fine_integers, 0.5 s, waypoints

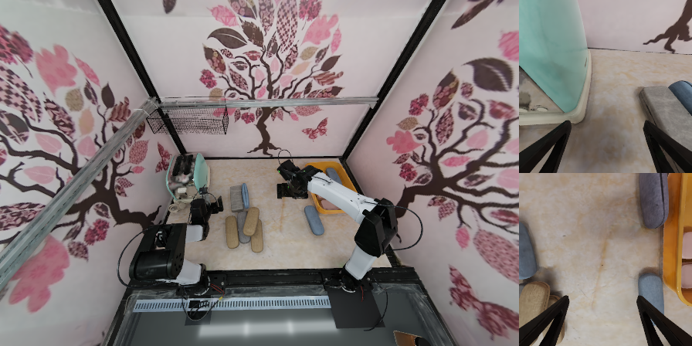R 345 -96 149, 31 1 -95, -3 -100 -2, 92. L 375 317 71, 90 1 -43, 3 -100 4, 94. Camera -57 60 801, 64 -1 -77, -2 -100 -1
34532,-9595,14889,-30846,453,-4969,9232,37524,31651,7101,26472,765,16634,9380

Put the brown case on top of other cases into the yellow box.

24262,9095,15816,-30033,3728,-4305,9270,37536,31656,7126,26467,760,16646,9380
